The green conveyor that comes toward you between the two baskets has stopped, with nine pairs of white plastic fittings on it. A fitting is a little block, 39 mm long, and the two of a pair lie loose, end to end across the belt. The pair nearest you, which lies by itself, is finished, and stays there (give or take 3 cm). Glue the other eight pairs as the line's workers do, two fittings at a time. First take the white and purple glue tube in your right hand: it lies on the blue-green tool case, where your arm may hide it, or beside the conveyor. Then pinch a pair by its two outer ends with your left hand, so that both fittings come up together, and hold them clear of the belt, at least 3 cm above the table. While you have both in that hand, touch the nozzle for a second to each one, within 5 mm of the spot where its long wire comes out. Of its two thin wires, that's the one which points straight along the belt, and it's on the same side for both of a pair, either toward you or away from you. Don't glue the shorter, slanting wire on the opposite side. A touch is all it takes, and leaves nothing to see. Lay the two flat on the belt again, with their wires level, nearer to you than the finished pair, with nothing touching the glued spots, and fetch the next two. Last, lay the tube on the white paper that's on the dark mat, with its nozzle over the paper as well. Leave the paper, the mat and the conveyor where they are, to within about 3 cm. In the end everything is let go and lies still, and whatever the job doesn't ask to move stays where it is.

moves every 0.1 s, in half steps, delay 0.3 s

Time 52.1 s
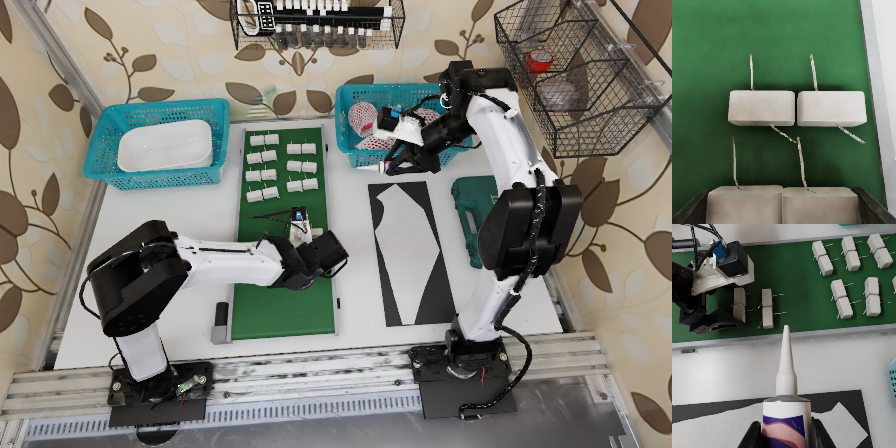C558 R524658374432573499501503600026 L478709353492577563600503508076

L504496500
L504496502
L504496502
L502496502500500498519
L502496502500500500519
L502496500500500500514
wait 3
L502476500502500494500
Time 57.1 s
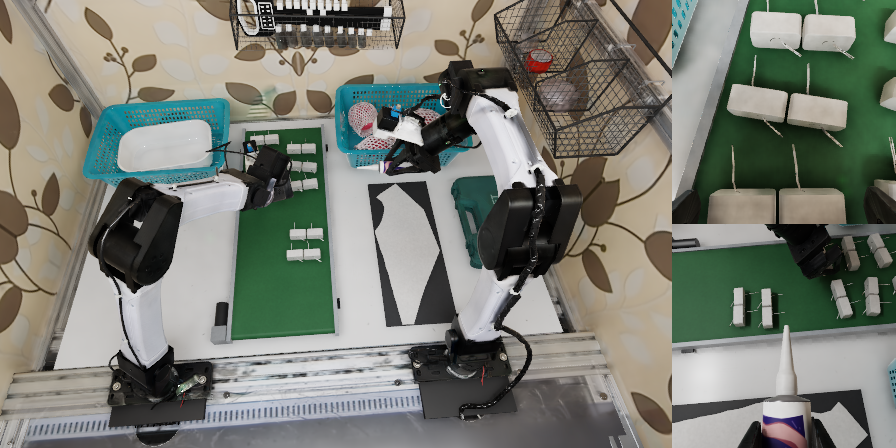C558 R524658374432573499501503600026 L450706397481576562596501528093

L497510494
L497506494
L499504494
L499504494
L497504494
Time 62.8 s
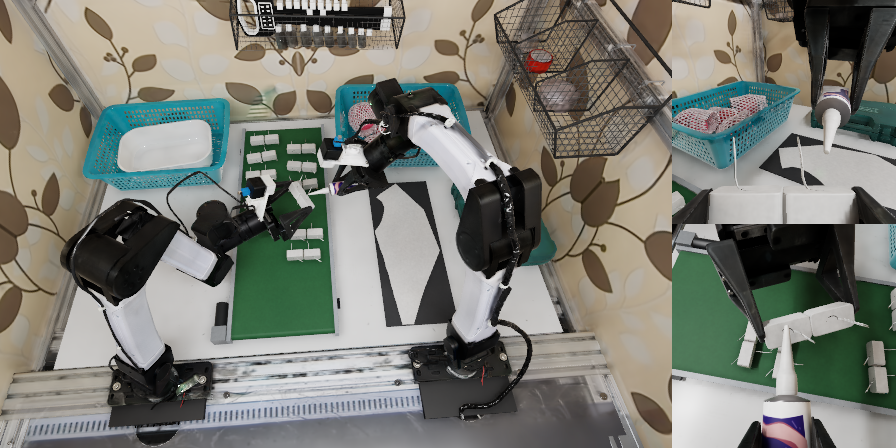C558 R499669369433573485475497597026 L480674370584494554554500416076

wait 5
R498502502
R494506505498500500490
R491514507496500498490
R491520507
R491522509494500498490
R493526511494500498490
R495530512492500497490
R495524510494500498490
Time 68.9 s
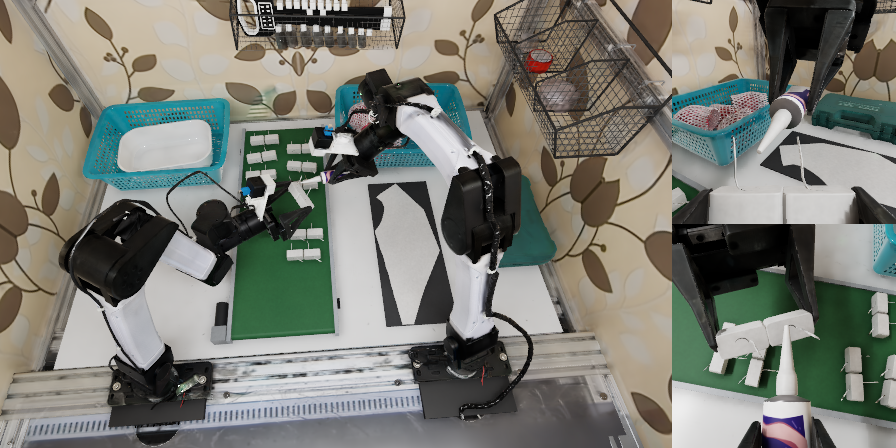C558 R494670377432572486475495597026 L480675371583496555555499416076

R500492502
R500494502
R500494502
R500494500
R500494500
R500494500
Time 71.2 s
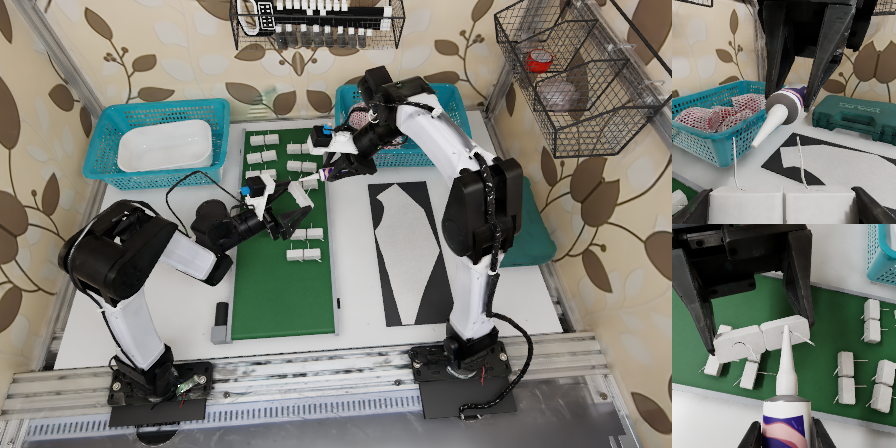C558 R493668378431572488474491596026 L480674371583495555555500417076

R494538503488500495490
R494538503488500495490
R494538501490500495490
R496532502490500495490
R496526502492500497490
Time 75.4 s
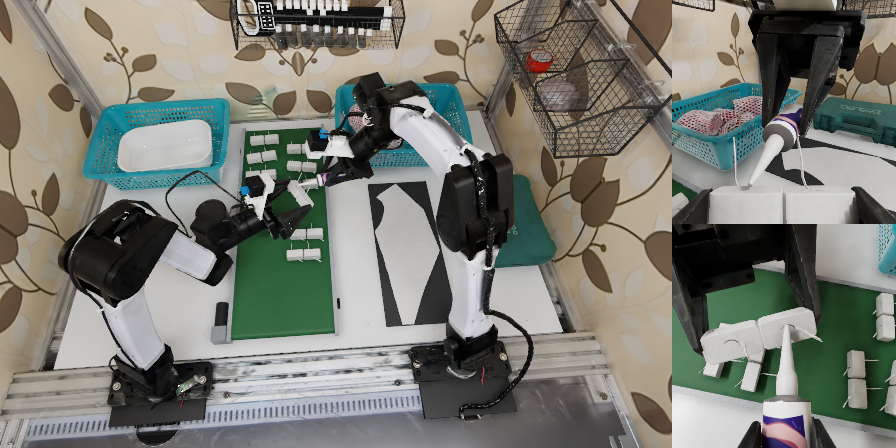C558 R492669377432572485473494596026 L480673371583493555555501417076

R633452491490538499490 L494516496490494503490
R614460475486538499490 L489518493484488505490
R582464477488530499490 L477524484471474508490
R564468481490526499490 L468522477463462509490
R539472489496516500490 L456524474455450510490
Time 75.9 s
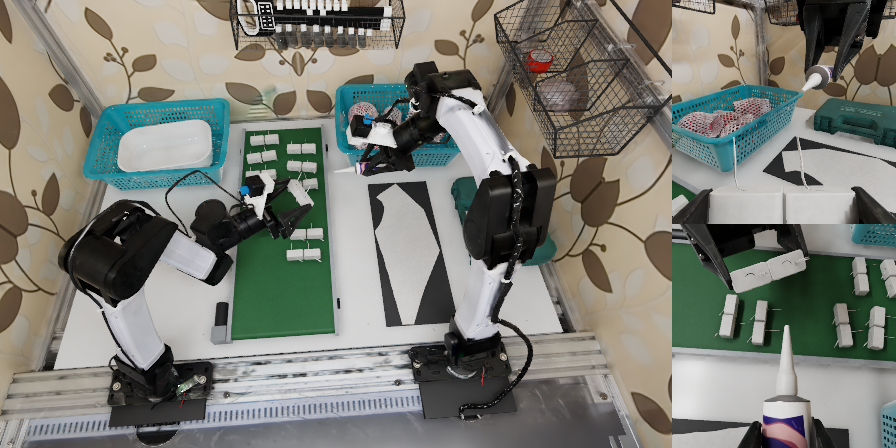C558 R514664378432573494489497599026 L479674371583494556556500417076

R525474494502512500490 L446536477449440512490
R516474495506508500490 L438556479441434515490
R512472497508506501490 L430572478434430519490
R512470499510506501490 L424582478430428520490
R512470501510504501490 L418584475430426522490
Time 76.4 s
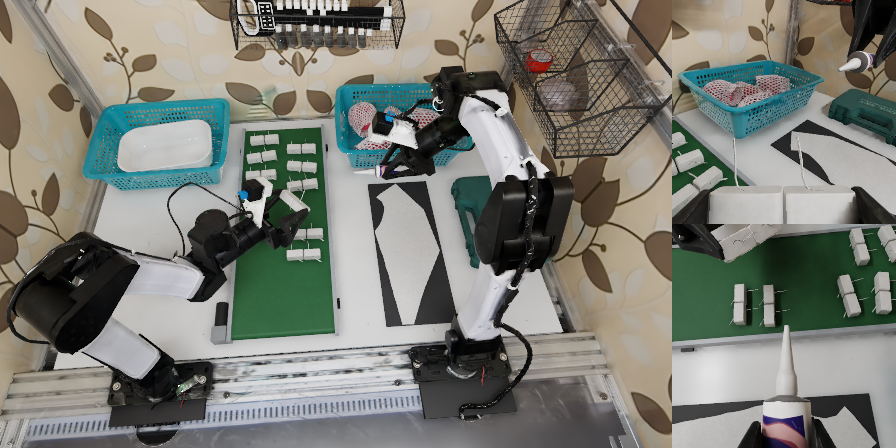C558 R522663375432573495500507600026 L476673365567511574574486435076

R512474501510504501490 L418574475432424522490
R510484503506504500490 L416564471436424523490
R504492504 L415570465440430525490
R500496504 L413578461444436527490
R500498504 L419594459453452532490
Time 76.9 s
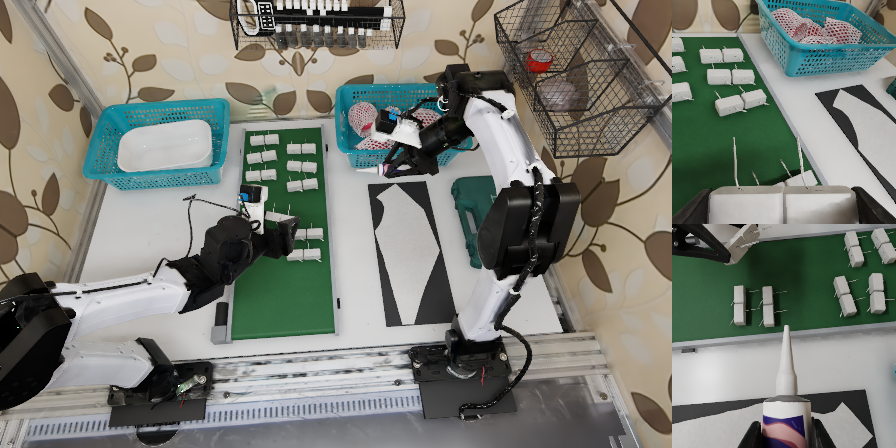C558 R524660374432573498502504600026 L468681360538543582592477470076

R500498504 L431606462461466535490
R500498504 L441604465467480533490
R500498504 L452590472475486532490
R500498504 L462566479482492525490
L467552483488492521490
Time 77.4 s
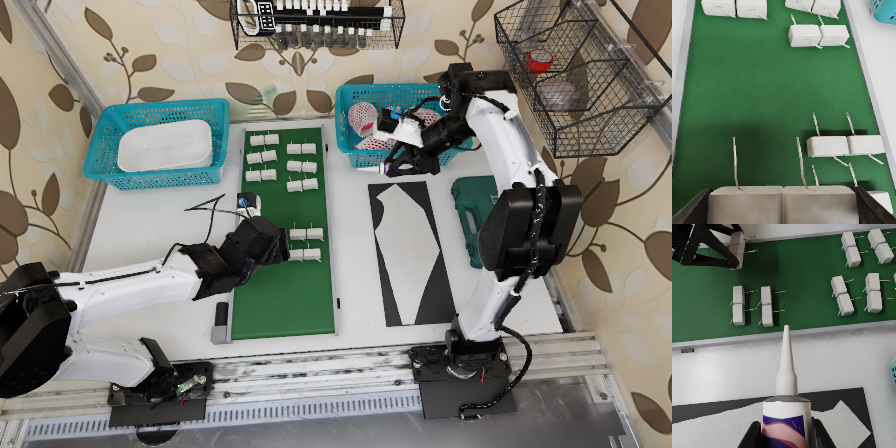C558 R524659374432573499502504600026 L459694355508569572599486503076

L471538486491494517490
L471536486491494517490
L473526488493496513490
L475518488495496512490
L477512490497496510490
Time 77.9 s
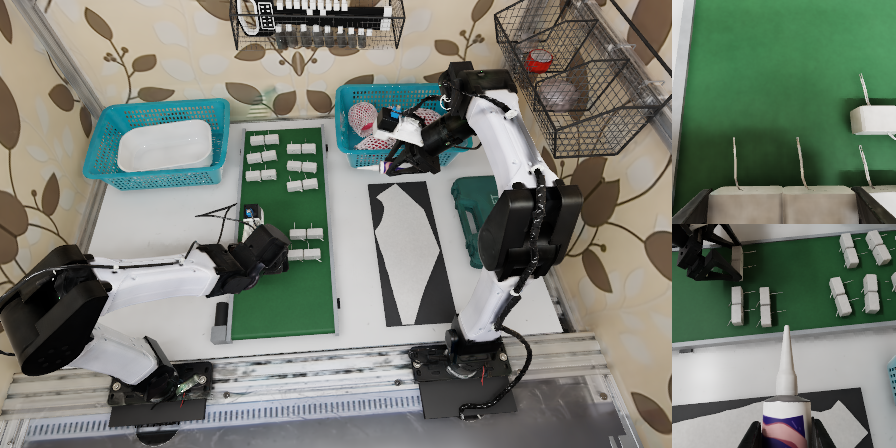C558 R524659374432573500502503600026 L456705353498576565600497506076

L477512490497496510490
L477512490497496510490
L477512490497496510490
L477512490497496510490
L481510490497496508490
L486506495500496506490
L494502498
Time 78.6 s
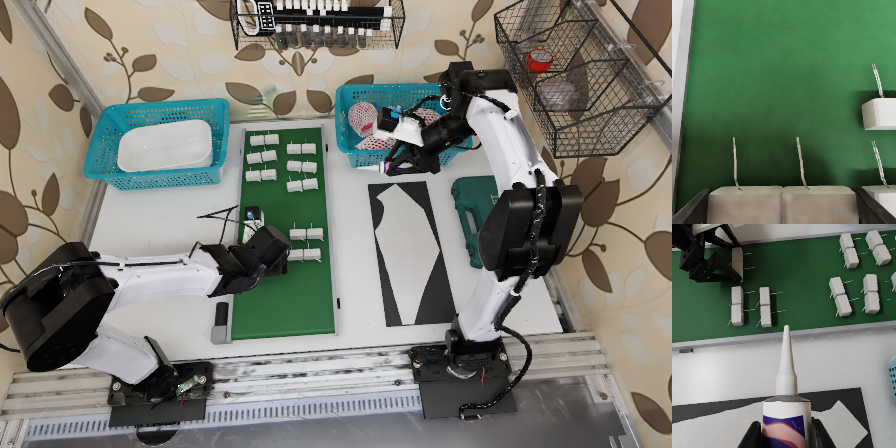C558 R524659374432573500502503600026 L455707352496577563600500506076

hold
hold
hold
hold
hold
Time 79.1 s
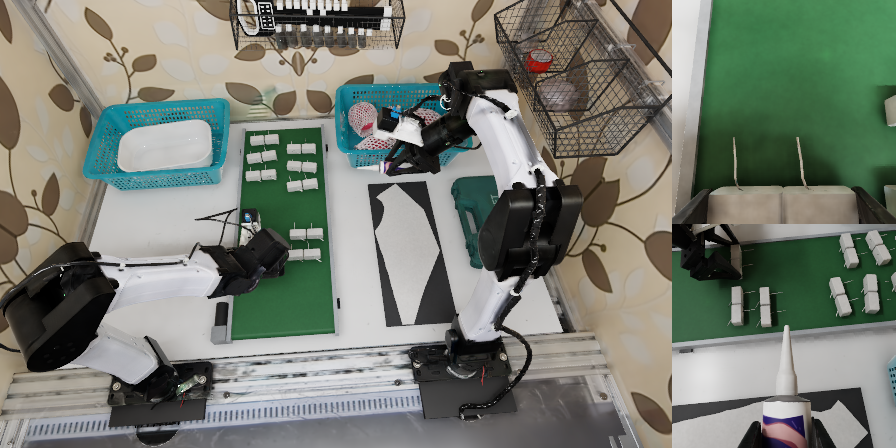C558 R524659374432573500502503600026 L453707351492577563600503509076

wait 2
L500500500500502500519
L500500500500502500519
L500500500500502500514
hold
L502498502
L502498502
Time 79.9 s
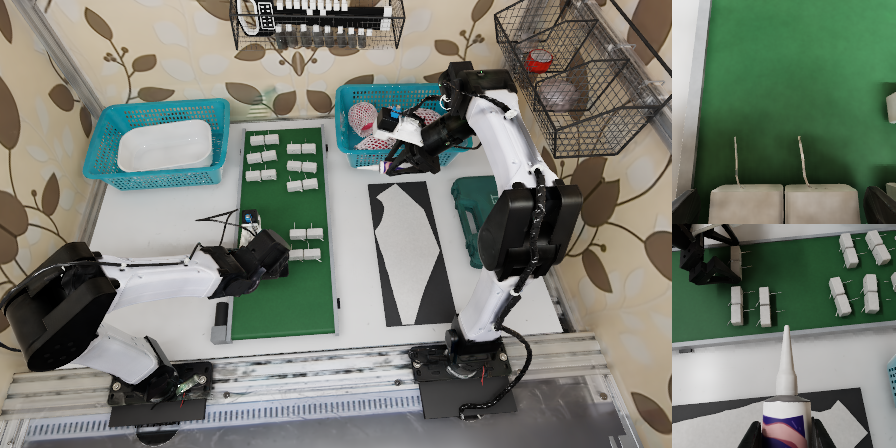C558 R524659374432573500502503600026 L453708351492577563600504508093

L502480502505500492500
L504462502509500487500
L504430502518500477500
L508404505525500470500
L517400532524498472500
L527406556520496476500
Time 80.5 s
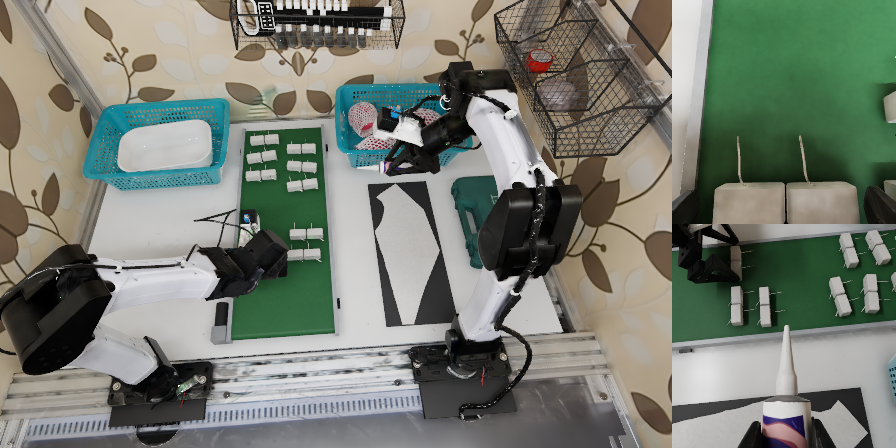C558 R524659374432573500502503600026 L453706351494576564600501508093

L546438598511496487500
L561454634505494492500
L574474651500494498500
L576480651498496500500
L572480646496496502500
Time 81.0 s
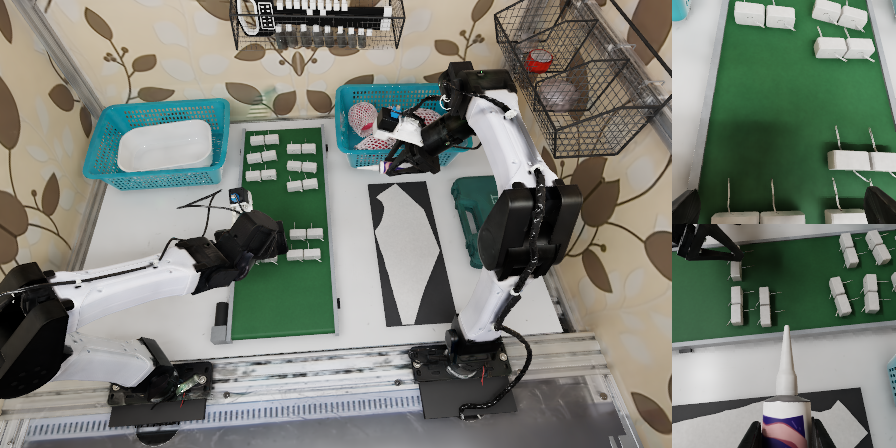C558 R524659374432573500502503600026 L457690363500568573599487512093

L567482642494496503500
L554504623490496505500
L542528600485498509500
L523548562483500511500
L511554537483502511500
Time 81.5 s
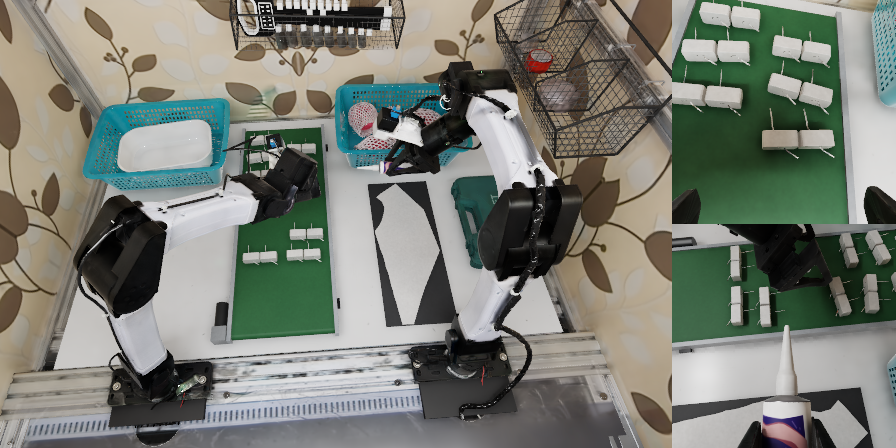C558 R524659374432573500502503600026 L471687392495568573598489517093

L501538514487502507500
L501516508492502501500
L501500508
L505494510
L503494510
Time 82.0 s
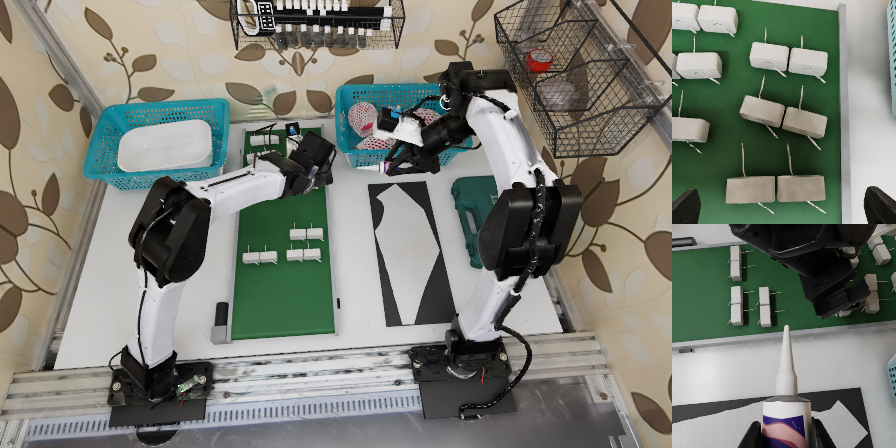C558 R524659374432573500502503600026 L476696403490572568598497518093

L503494510
L503498508
L502504504
L502506500
L500506498
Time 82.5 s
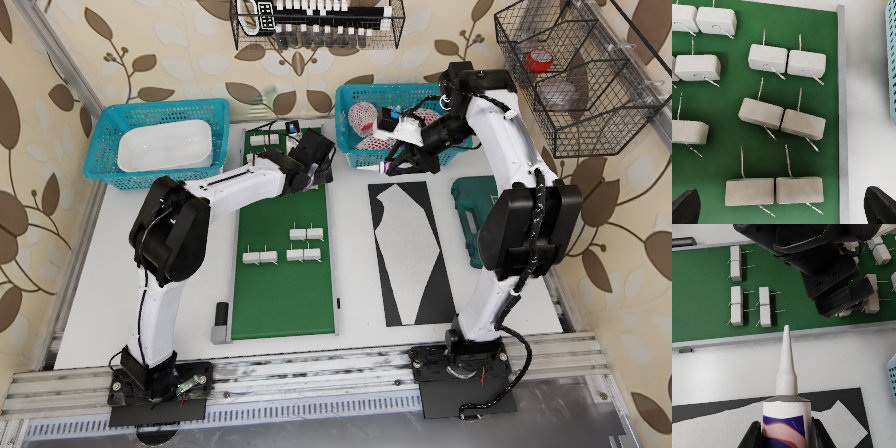C558 R524659374432573500502503600026 L476694404491573568598495518093

hold
hold
hold
hold
hold
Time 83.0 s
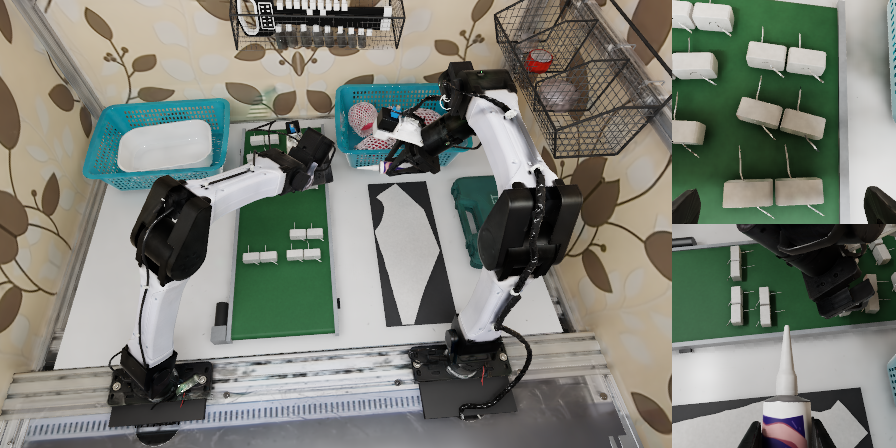C558 R524659374432573500502503600026 L476696404491574567598496518093

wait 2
L500512502498498502500
L498528504496498504500
L498544504494496505500
L494552501491496507500
L492542499494496505500
L492530499496496506500
L492520499
L492522499498496504500
L492524499496496504500
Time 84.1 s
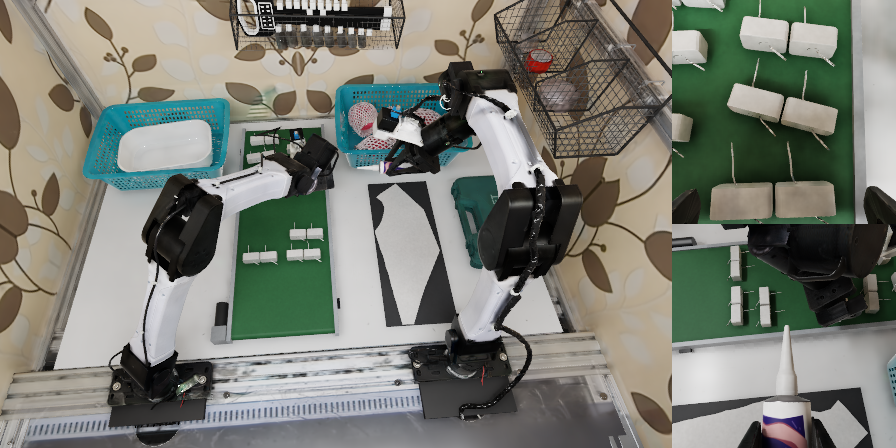C558 R524659374432573500502503600026 L476703404489576564598499518093

L492526499496496504500
L492526499496496504500
L492522499
L492516499
L494510500
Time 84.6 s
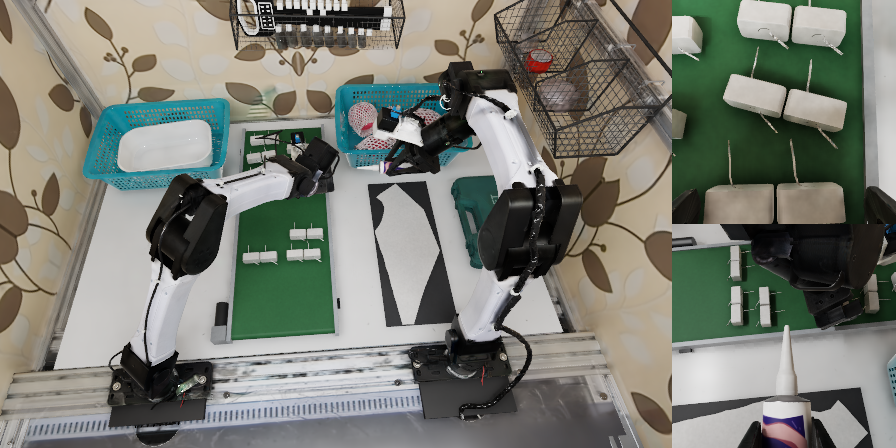C558 R524659374432573500502503600026 L476707404488577562598502518093

L494506500
L494506500
L494506500
L494506500
L494506500
L496506500
L496506500
L496504500
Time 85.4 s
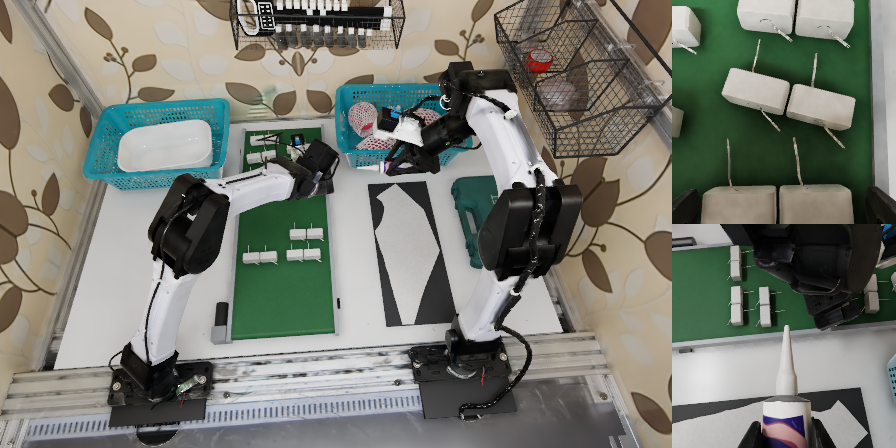C558 R524659374432573500502503600026 L475708404487578562598502518093

hold
hold
hold
hold
hold
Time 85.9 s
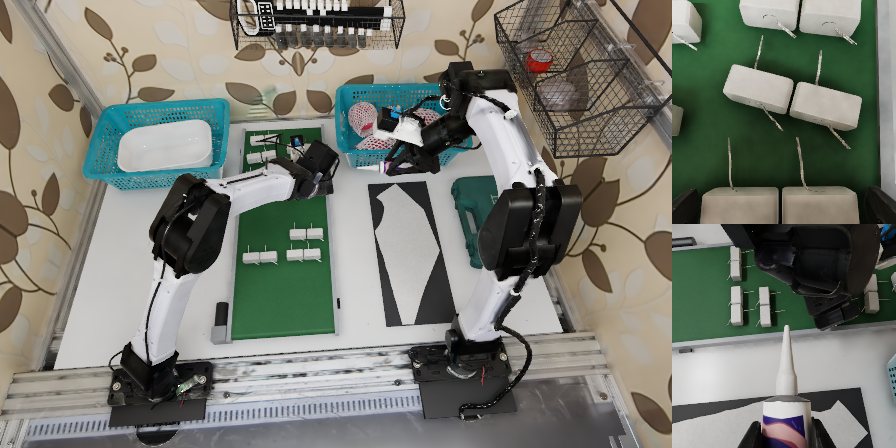C558 R524659374432573500502503600026 L475709404486578561598502519093

L500500498500500502467
L500500498500500502467
L500500498500500500482
L502500500500502500485
L502500500500502500485
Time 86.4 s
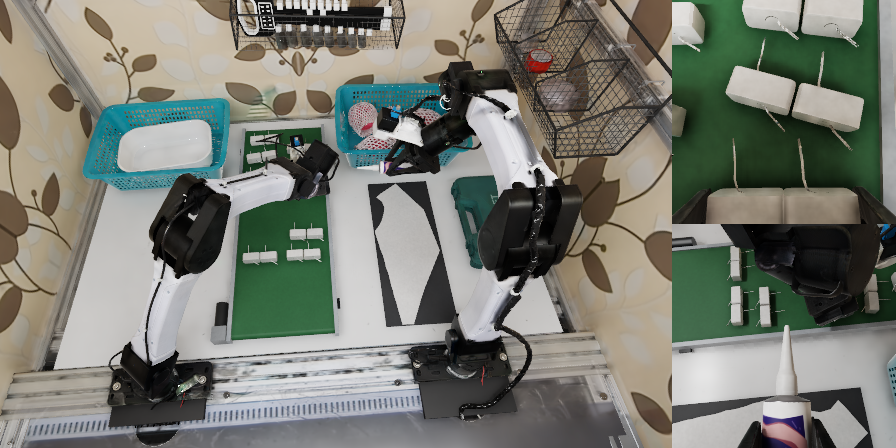C558 R524659374432573500502503600026 L475709404486578561598503520077

L502500500500502500485
L504478500504500496490
L504458502506500495490
L506424504513500491490
L507390507519502486490
L508360499530510480490
L511340491540520475490
L514366471548536474490
L523396462552552474490
L532422454556564475490
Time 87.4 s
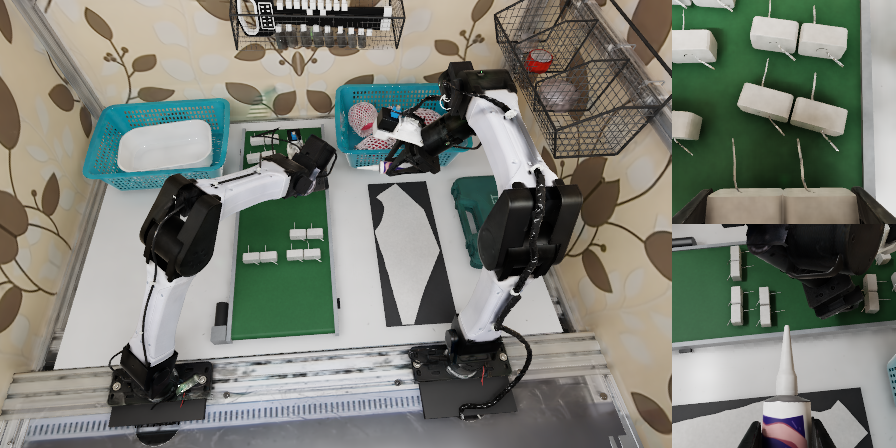C558 R524659374432573500502503600026 L474700403489574566598498518076

L542422459560570475490
L547406464567572469490
L549388464573574468490
L549378460575574466490
L548376452577576466490
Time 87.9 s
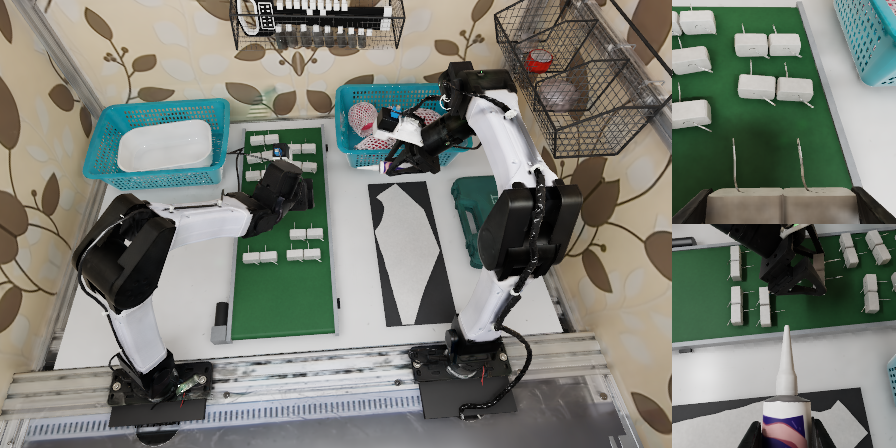C558 R524659374432573500502503600026 L472695390519558579598488485076

L545376444577578466490
L543378435577578466490
R483500493500494500490 L542382431575576468490
R467500483500488500490 L540394427571572472490
R437502467502476500490 L532418430560562479490
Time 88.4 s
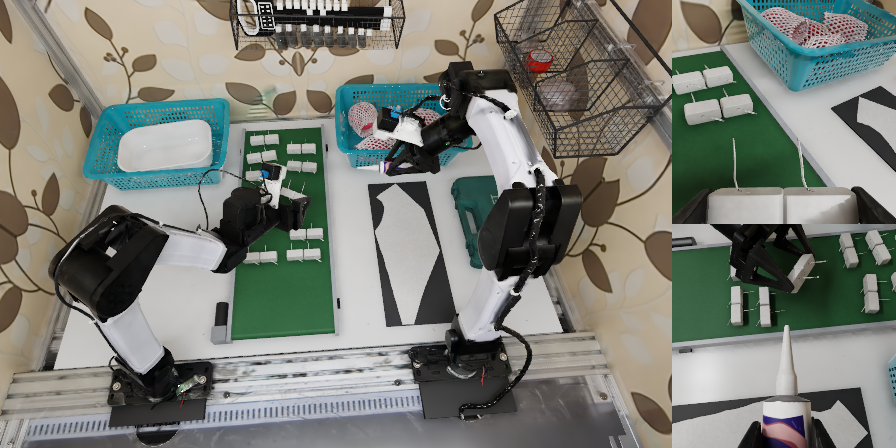C558 R524659374432573500502503600026 L475689381557529577582485445076

R410502452504466502490 L525430436551552484490
R396512453512466503490 L520438449539536487490
R397520463518468505490 L515450461529526490490
R417534483516476505490 L510462471521518494490
R434532499514484505490 L508472477516514495490
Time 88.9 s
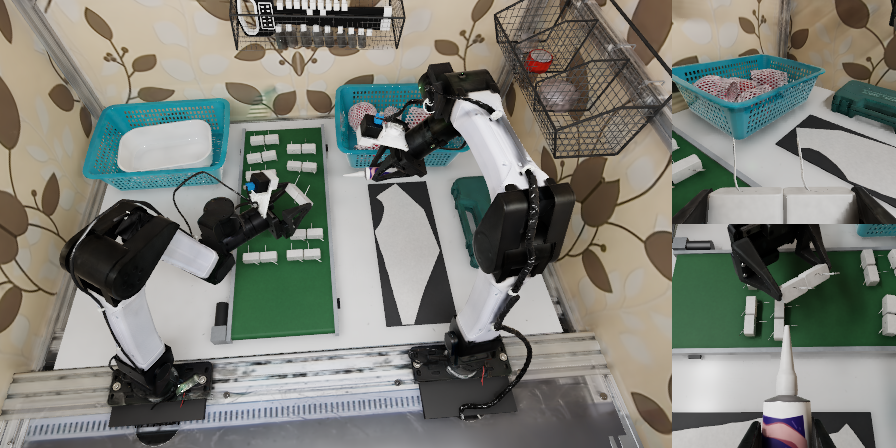C558 R512659369432573491488501599026 L479679374579502561561494421076

R459534515506492502490 L506480480512510497490
R472544520498496500490 L503482482512508497490
R483540513494498498490 L503486486510506499490
R490524505 L503490490506504499490
R492506497 L500494494
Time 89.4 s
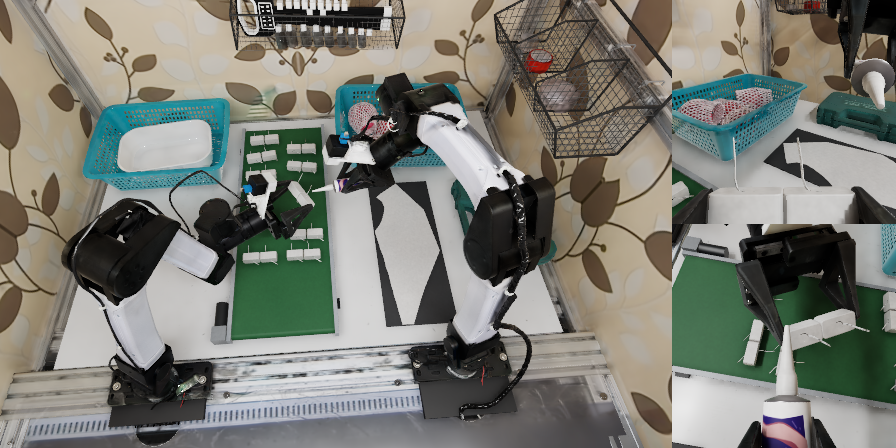C558 R500666368432572487476496597026 L480676372582496557556498418076

R492502495
R492502495
R492502495
R495502494
R496502496
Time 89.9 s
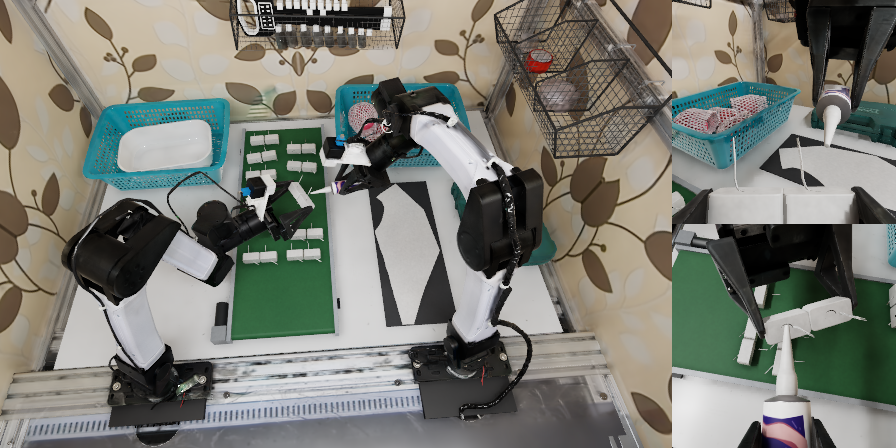C558 R500668369433572485476497597026 L480675370584494555555500416076

R500502496
hold
R502502496
hold
hold
hold
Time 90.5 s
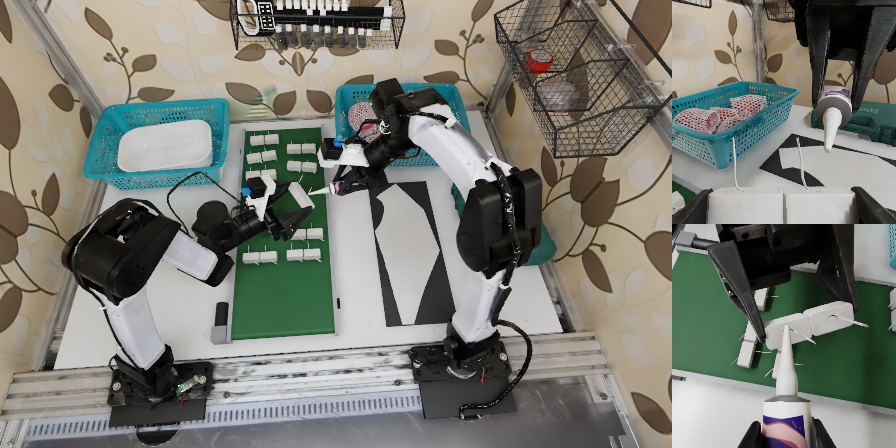C558 R499669369433572485476497597026 L480675370584494555555500416076

hold
R498502502
R496506506498500500490
R493512507
R491518509496498498490
R491524509494498498490
R493528511492500497490
R495522512494500498490
R495516510
R495516510496500498490
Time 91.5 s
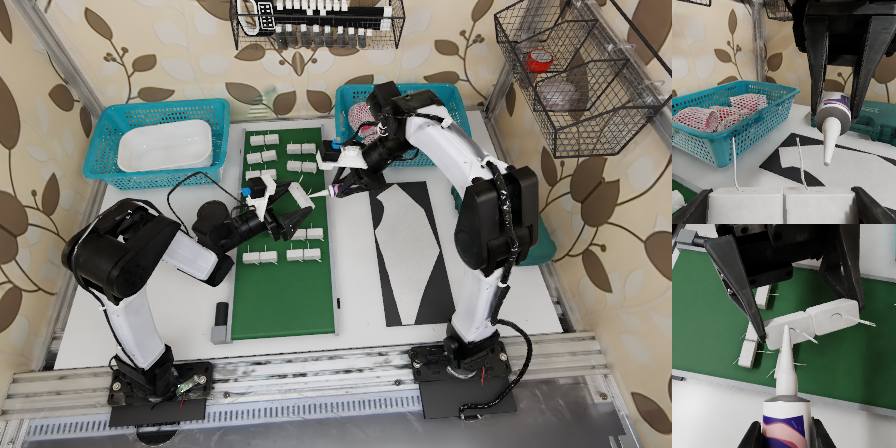C558 R498671369434573483475500597026 L480675370584495555555499416076

R495518510
R495522510494500498490
R495518510
R495512508
R495508508
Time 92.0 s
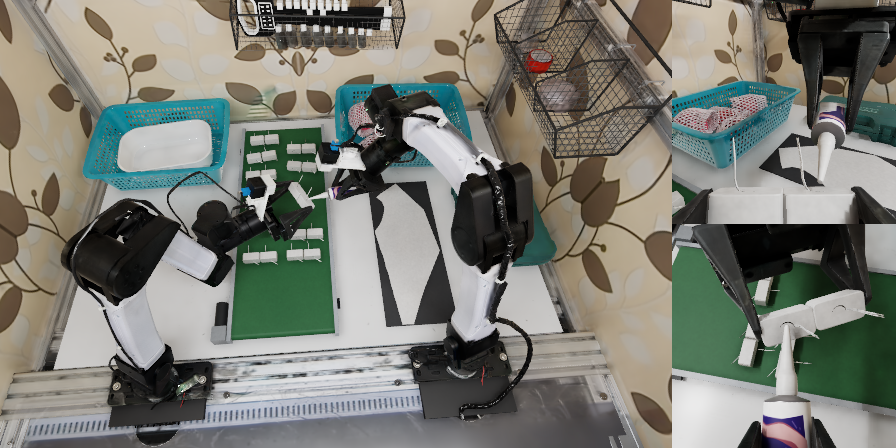C558 R498674369434573482475502597026 L480675370584494555555500416076

R495506508
R495506508
R495506508
R498504506
R498502504 L500494500
L502494500
L502494500
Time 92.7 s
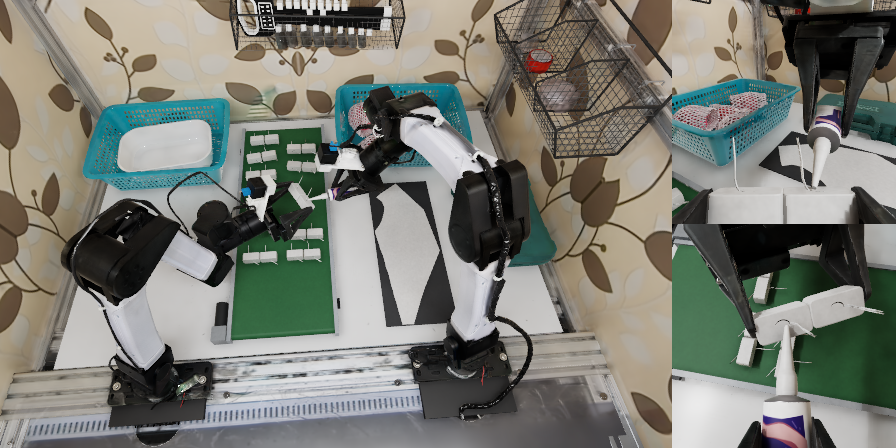C558 R498675370435573481475504597026 L480675370584496555555499416076

L500494500
L500494502
L500494502
L502494500
L502494500
L500494500
L500496502
L500496502
L502496500
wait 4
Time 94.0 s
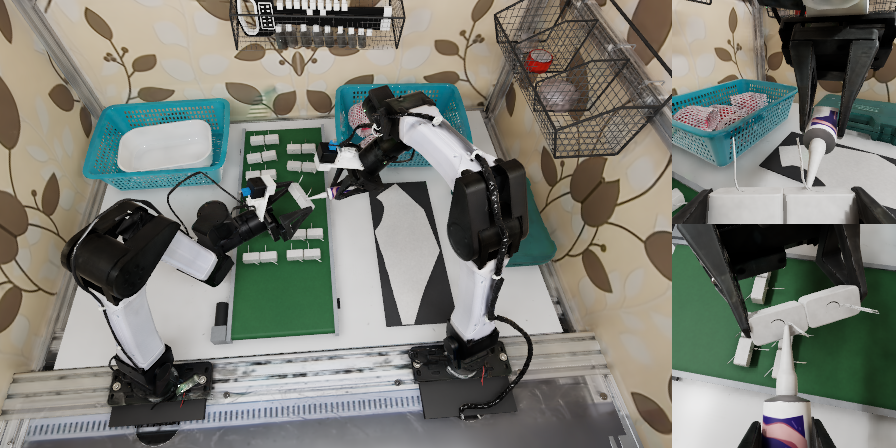C558 R497675371435573481475504597026 L480675370584495555555499416076

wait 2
R500486496504500502490
R502470494508500505490
R505442488515500507490
R507414483525500510490
R503406492527500512490
R496412506529498512490 L498514500496500504490
R488444527521500510490 L498520500492500505490
R481468537515498507490 L498520498492502505490
R481502539506498502490 L500520498492502505490
R481528537498498500490 L500514498494502503490
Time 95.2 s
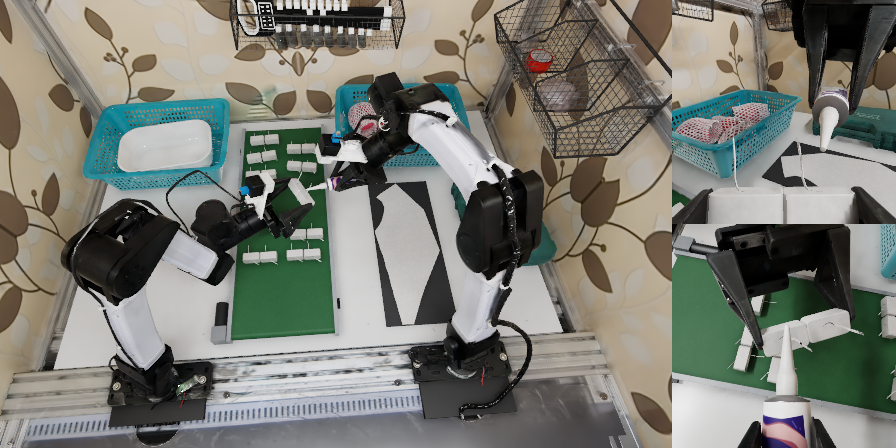C558 R497664370432572488475493597026 L480672371583491555555501416076

R488540527494500498490 L498510498
R490534521494500498490 L498504498
R495512518
R497496514
R499488510506500502490
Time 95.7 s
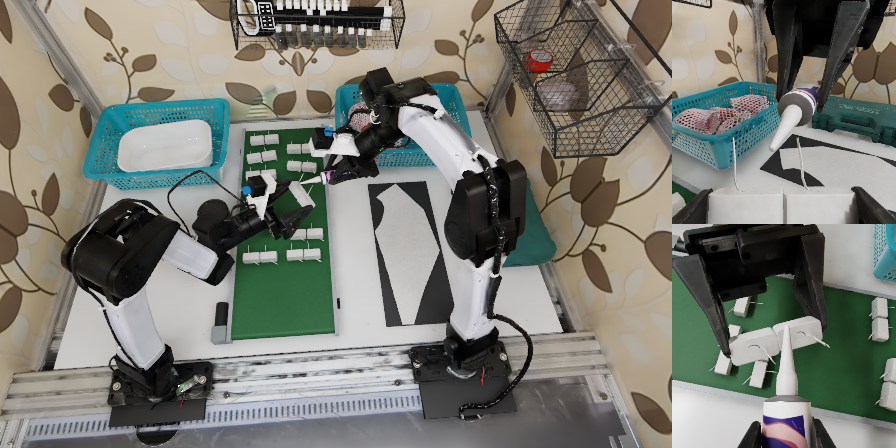C558 R494669376433572485474496596026 L480675371584495555555499416076

R499488508508500503490
R499488508508500503490
R499490508506500502490
R499490508506500502490
R499490508506500502490
